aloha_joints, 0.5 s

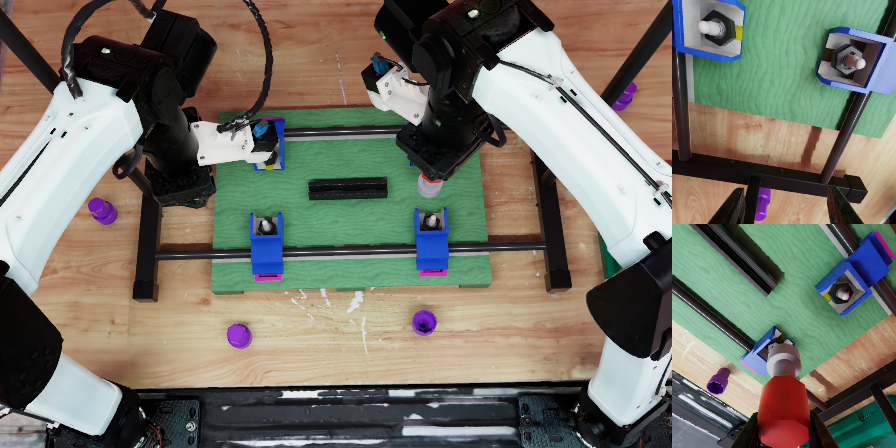R joints 36 111 111 -92 -2 -10, 290 -100 183, -4 0 -100, 70 -71 -3, 30. L joints -20 99 84 -76 -1 57, 294 201 133, 0 0 -100, -97 -23 0, 49. Camera -7 3 846, 32 3 -95, -1 -100 -3
[-0.356, 1.727, 1.474, -1.321, -0.013, 0.997, 0.52, 0.620, 1.940, 1.943, -1.607, -0.035, -0.182, 0.32]

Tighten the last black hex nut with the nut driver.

[-0.356, 1.727, 1.474, -1.321, -0.013, 0.997, 0.53, 0.565, 2.054, 2.102, -1.601, -0.006, -1.263, 0.19]
